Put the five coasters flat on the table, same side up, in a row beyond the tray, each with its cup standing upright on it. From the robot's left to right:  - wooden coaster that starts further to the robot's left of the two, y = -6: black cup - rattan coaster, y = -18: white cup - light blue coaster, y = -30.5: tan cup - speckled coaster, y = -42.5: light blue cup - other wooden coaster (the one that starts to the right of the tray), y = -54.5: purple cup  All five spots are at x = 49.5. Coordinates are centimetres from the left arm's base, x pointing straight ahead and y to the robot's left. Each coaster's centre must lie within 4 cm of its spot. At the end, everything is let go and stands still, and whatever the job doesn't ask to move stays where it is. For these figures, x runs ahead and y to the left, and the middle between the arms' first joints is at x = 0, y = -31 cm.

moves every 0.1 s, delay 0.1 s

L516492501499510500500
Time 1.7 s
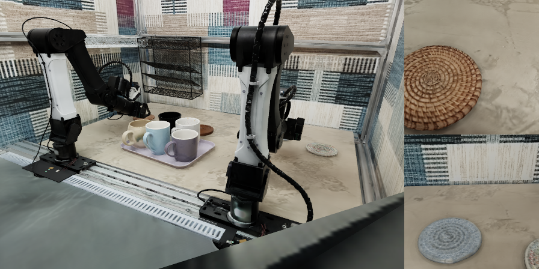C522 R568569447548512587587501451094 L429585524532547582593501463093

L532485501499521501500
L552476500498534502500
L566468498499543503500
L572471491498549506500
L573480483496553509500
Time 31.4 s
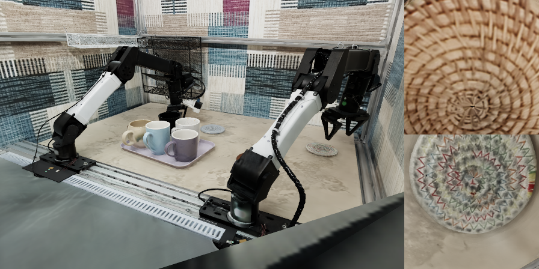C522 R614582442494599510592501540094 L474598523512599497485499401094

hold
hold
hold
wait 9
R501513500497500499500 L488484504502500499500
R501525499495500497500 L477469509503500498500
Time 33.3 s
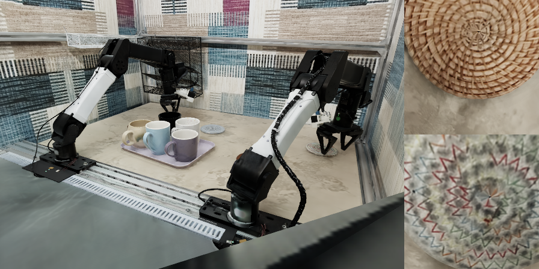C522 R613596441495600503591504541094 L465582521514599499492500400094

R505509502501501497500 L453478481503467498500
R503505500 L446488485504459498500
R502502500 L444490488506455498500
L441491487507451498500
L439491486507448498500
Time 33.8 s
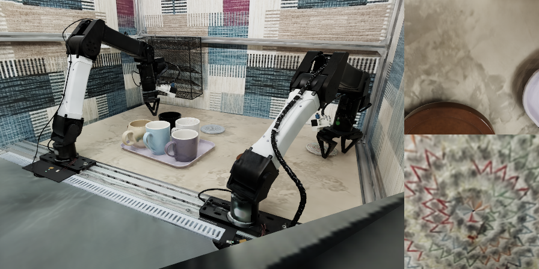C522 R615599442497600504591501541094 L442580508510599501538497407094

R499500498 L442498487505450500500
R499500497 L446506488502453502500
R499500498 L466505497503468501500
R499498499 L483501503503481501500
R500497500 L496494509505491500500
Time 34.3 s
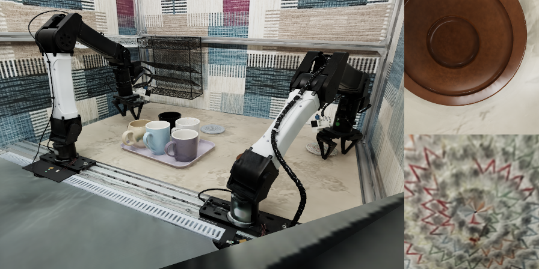C522 R614599441497600503591501541094 L423583500506600503577497437094

R500497500 L499491510506496500500
R500497500 L499492508506498500500
R500497500 L499492508505498500500
R500497500 L499492506505499500500
R500497500 L499494504503499500500
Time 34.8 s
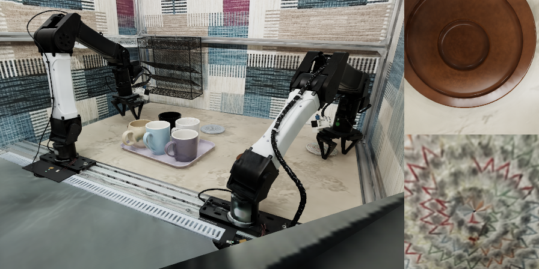C522 R614599441497600503591501540094 L423582502507600507580499440094

R500497500 L499496503
R500497500 L500498502
R500497500
R500497500 L500499502
R500497500
R500498500
R500498500
R500498500
R500497500
R500497500
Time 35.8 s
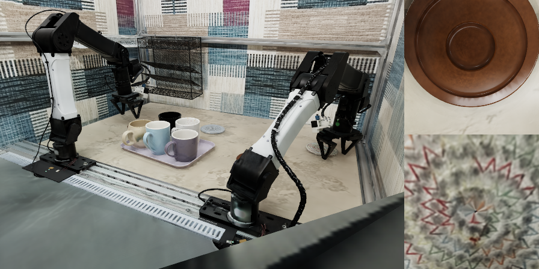C522 R614599441497600503591501540094 L423581502506599508580500440094

R500498500
R500498500
hold
hold
hold
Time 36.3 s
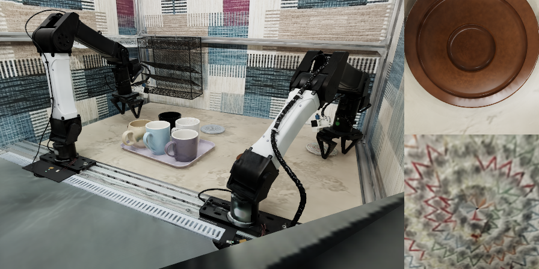C522 R614599441497600503591501540094 L423581503506599509580500440094

hold
R496500509502500501500 L499511499491501507500
R491500517505500502500 L499522498482501513500
R481500523501500501500 L498536496476500517500
R473500527498500499500 L494547487473500519500
R467500527494501497500 L492539481479500515500
R465500523491502496500 L493527481487500510500
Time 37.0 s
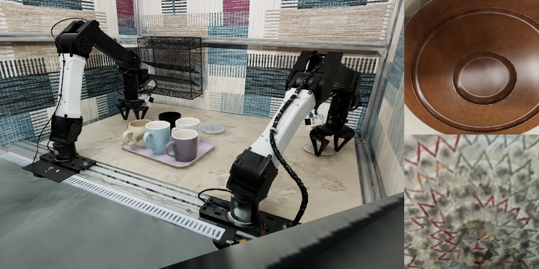C522 R607599449498600502590501543094 L423593506492599489580499440094

R467500517491503496500 L495517485493500506500
R469500512491504496500 L496515487495500504500
R470500511492504497500 L497514486495500504500
R470500511493504497500 L496512485494500504500
R468500512495504498500 L501511490493500505500
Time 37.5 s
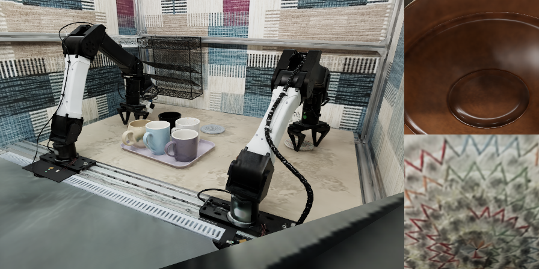C522 R593599457502600493590501543094 L423595506491599488580500441094

R468500514496503498500 L506510497493501505500
R467500514497503499500 L517510506493501504500
R467500514498503500500 L524509513494500504500
R467500514499504500500 L530510515494500504500
R467500515500504500500 L531512513493499504500
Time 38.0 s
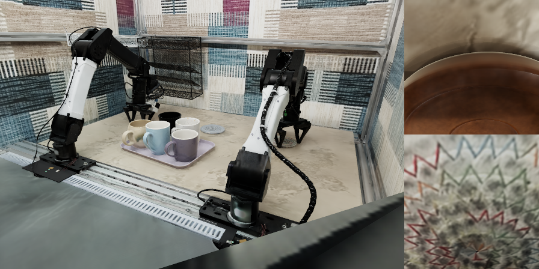C522 R580599464504600491590500543094 L431596515490599489580501440094

R466500516500503501500 L532511511496499502500
R466500516501503501500 L532510510499499499500
R465500517502503502500 L532511510504499496500
R465500519503503502500 L533511513507499493500
R465500520504503503500 L531511514508499492500
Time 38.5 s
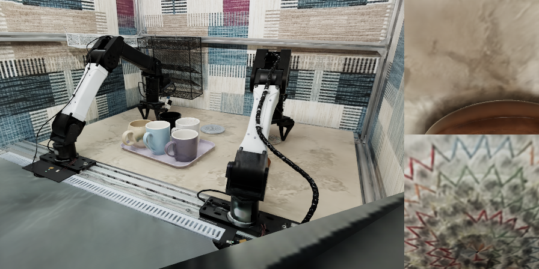C522 R566599470504600492590500543094 L443596524495600496580502439094

R465500521505503503500 L530511514508499492500
R465500523506503504500 L522511509505499495500
R465500525507503504500 L515511502501499497500
R464500526508503504500 L510511497
R464500527509503504500 L507511494
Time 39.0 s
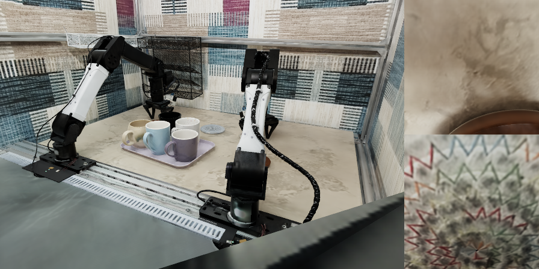C522 R552599476501600496591501542094 L449596530502600506580502440094

R467500526509503504500 L506512493497500500500
R470499525509502504500 L505512492497500500500
R480500518506502503500 L505511493497500501500
R489500513505502502500 L502511493497501501500
R496500509504502502500 L500510494497501502500
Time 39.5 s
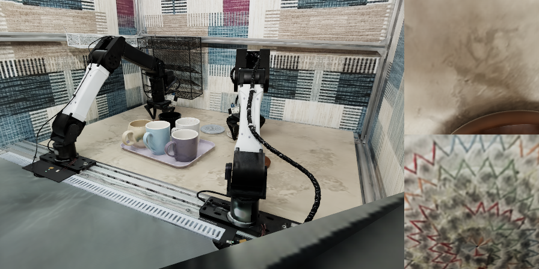C522 R542599482499600502591500542094 L451597529503600506580501441094

R499500508503502502500 L498510494497501502500
R499500507503502502500 L497510495497500502500
R499500506502502502500 L497510495497500502500
R499500506 L497510495497500502500
R500500505 L497509495497501503500
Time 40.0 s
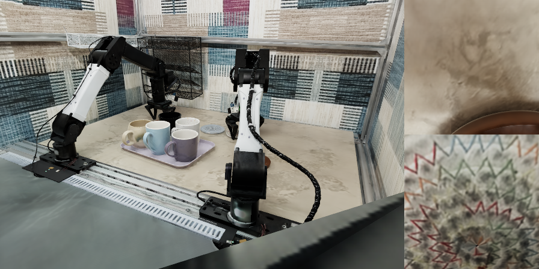C522 R542599483498600503591501541094 L451597529504600505581500441094

R500500504 L496509495498501503500
R500501503 L496509495498500503500
R500503501 L496509495498500503500
R501503500 L496509495498500503500
R501504499 L496509495498501503500
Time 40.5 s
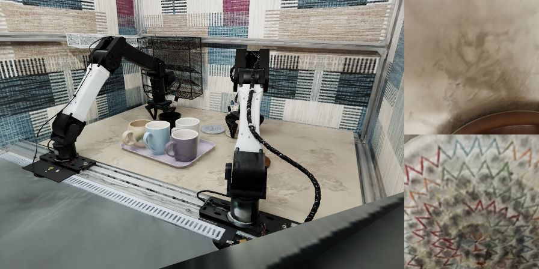C522 R542597485497600506592500540094 L452597529504600505581499441094

R500505498 L496509495498501503500
R500505498 L496509495498500503500
R506490488500500499500 L489494486499501502500
R512475477502500499500 L483479477501501501500
R510455476 L483460476500500501500
R509435482503501499500 L487440482500499501500
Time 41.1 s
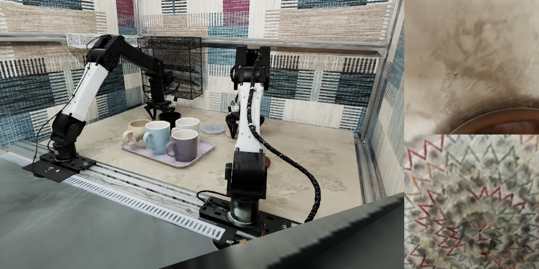C522 R543596480497600503592502539094 L449596524503600502580499440094

R503436482506507498500 L498437484505485498500
R497449470506513499500 L506437479509471496500
R492467449503521500500 L508451468509459496500
R492479444503528501500 L508466463508453497500
R492489444505533500500 L504482469506453499500
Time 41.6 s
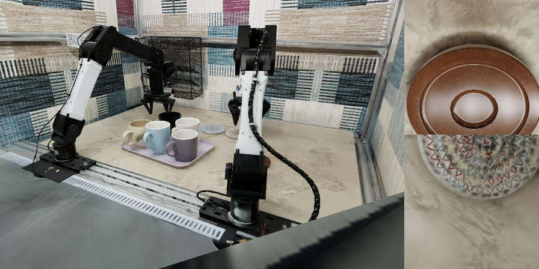C522 R542579466498600508597500524094 L453584513501600504594500465094

R493494445506537500500 L503488478507455499500
R493497443507539499500 L500485492508467498500
R494498443507541499500 L497480501508478497500
R493499441507542498500 L495475507508488497500
R492501441506543498500 L494474508508493497500
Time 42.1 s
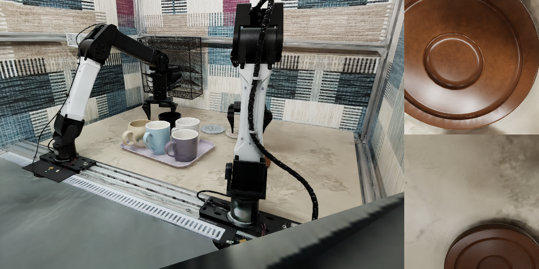C522 R537579439500599510598502478094 L455588506496600505600504499094

R492507442502541498500 L494474507507496497500
R493514443498540498500 L495474506507497497500
R497513463497528498500 L495476505506498497500
R500509479498518498500 L496483503504499498500
R503503493500509497500 L497493501
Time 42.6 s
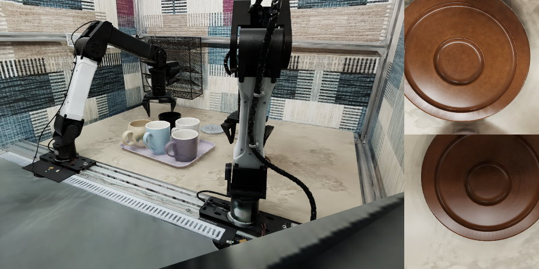C522 R533581421504600508581502442094 L455581507499599511600501503094

R503503495500505497500 L497500499
R503503495500502497500 L497503499
R503503495500501497500 L498503499
R502501496 L498503499
R502500499 L499502500
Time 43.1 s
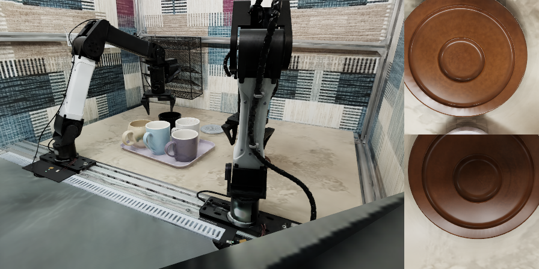C522 R534582420506600508579500438094 L454581507499599511600501503094

hold
hold
hold
hold
R499511499491500507500 L500507497493501500500
R499522498482500514500 L499513495487501500500
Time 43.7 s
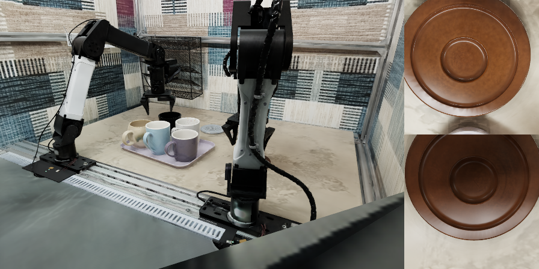C522 R534582420507599508579499438094 L453581507498599510600501503094

R498534499477499518500 L498521492478501499500
R497537500478499520500 L500526489472501498500
R494528499487498515500 L501529487475501497500
R494519500494498510500 L502529485479502497500
R495512502499499506500 L504524487487502497500
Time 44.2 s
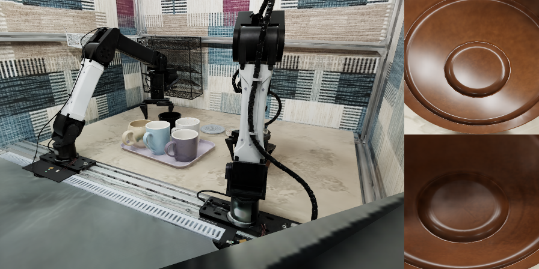C522 R534596420491598484579497438094 L451592506498599485600503504094

R496512501499499505500 L506521490492502497500
R496511498498500505500 L505518493495502498500
R497507496497500504500 L504519495496501498500
R502505503497500504500 L504515496496501498500
R507506509497500504500 L503511496497501499500
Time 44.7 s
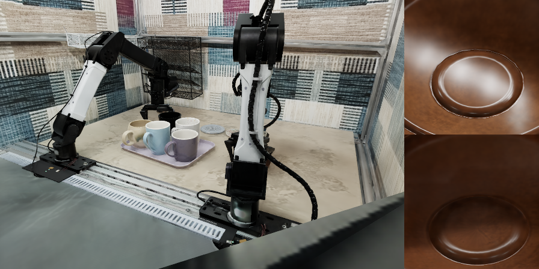C522 R534598421491598485579498439094 L452596505499598482600502503094

R512506519498500504500 L502508503500501499500
R514503527499500503500 L501507511502501499500
R516501533 L500507520506506500500
R516501534499499503500 L499506527510510500500
R516501531497499503500 L501505536514517499500
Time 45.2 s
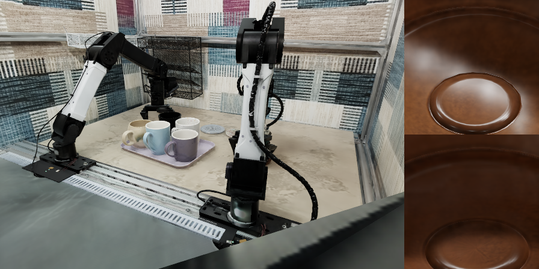C522 R540599433489598486579500438094 L451597508499599485600501501094

R516500528496500503500 L503504542517521498500
R515500526496500503500 L507503545518523497500
R515500525495500503500 L510502545519524497500
R515501525495499503500 L512501540517521496500
R516502525495499503500 L514501536515519496500
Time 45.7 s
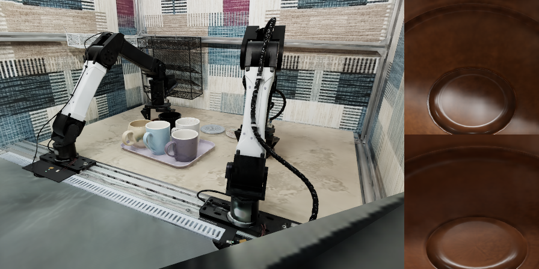C522 R547599449490599488579501438094 L451597521501600505597501475094

R516502524495499503500 L512501526511513497500
R516502523496500502500 L509502518507508498500
R516502523499500500500 L507503512504505499500
R516501523501500498500 L506503509503503499500
R517501524505500495500 L506503508503502499500
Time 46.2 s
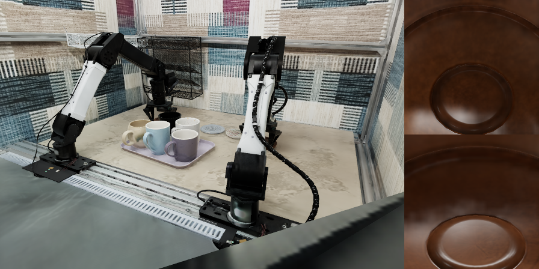C522 R552598461492599491579501439094 L452597524502599510595501467094

R519502527508500492500 L506503508503502499500
R518504527509500492500 L506503507
R518504530510500491500 L505502505
R514504523508500494500 L504499503
R510505515504501496500 L503497502
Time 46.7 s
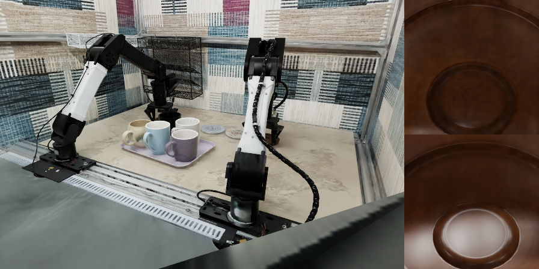C522 R558598470502600501579500439094 L453599526503599512594501466094

R505505508 L502498500
R504505505 L501498500
R503506505
R503506504
R502505503
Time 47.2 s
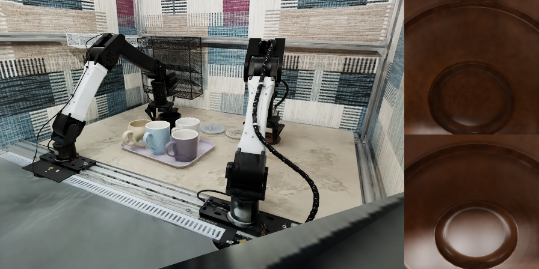C522 R559598472504600503579499439094 L454598527503599513594501466094

R500505500
R500502500
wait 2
L496485488501500499500
L493470477502500498500
L493449478502500497500
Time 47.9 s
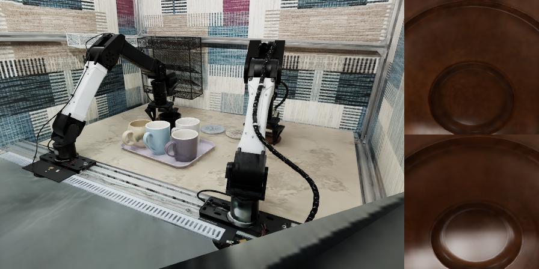C522 R559599472503600503579499438094 L453598525503599512594501466094

L497430485504500496500
L505426475504510496486
L507430458502519496486
L507440437500529497460
L508446429499536497460
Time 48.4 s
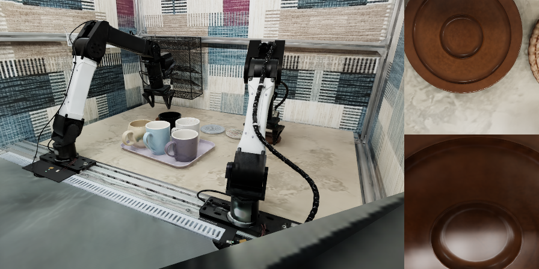C522 R559599472503600503579499438094 L454572516510598518589500454065

L507454427497539498471
L508460428496540498491
L506471435494536500500
L506477441494533500500
L502484460495522500500
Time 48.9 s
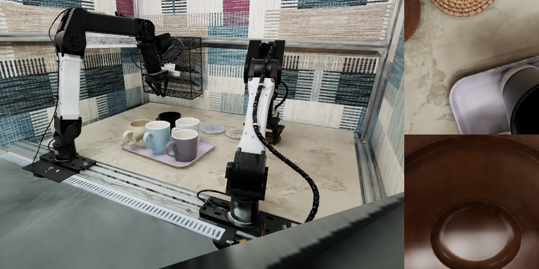C522 R559599472503600502579499438094 L459557493518598509559497419037

L500488476497513499500
L498490487498506498500
L499491492499503497500
L500491493500502496500
L501490494500502496500
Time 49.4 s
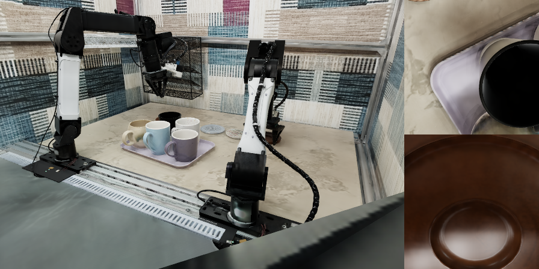C522 R559599472503600502579499438094 L459557488517599504550495414037

L500492495500501497500
L500495496
L501500497
L501501499
hold
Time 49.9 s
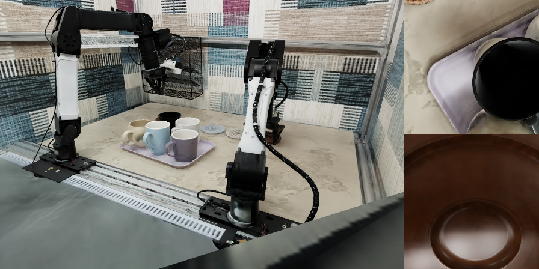C522 R559599472503600502579499438094 L459554487520598504549494413037

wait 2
R492485491502500500500 L508517503501500498500
R485471483504500500500 L516532505503500495500
R485450482504499499500 L521551506504499494500
R488431491505499499500 L524559508505499492500
R474428489507492498491 L523552510506498490500
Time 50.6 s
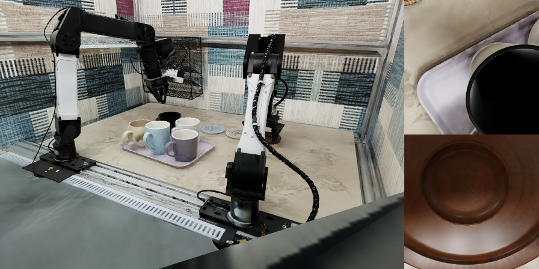C522 R556590467503600503579499439094 L461568485520598503548493412037

R458434478507486497491 L520543512506497490500
R440450462504479498484 L517524512505497491500
R433461458503475498489 L514511510504498493500
R434472459503474498484 L511504508503498495500
R437478460503474498489 L506505504501498497500
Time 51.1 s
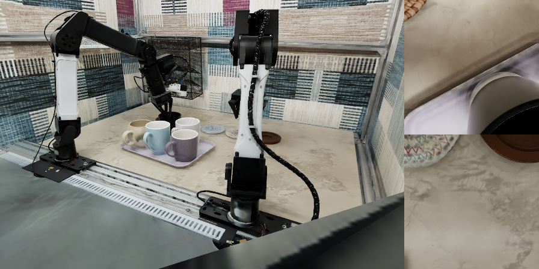C522 R535570457503599511591502459070 L465577487528596508548494412037

R438478461503474498466 L503506502500498499494
R439477462504474498472 L501507501500498500494
R440477461504475498485 L500507500500498500477
R442478460503475498500 L499506500500499500480
R449483464502478497500 L500502501500499500478
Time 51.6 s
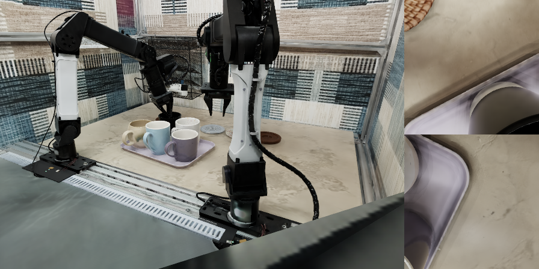C522 R507561443499599515600502494037 L466578488529595509549493413012

R455488468500481497500 L502497503501500499488
R475495478500489497500 L504487504501500498495
R492497488500495497500 L505477505502500498495
R503497496 L503470503501500499495
R506497498502501498500 L502464502501500500495
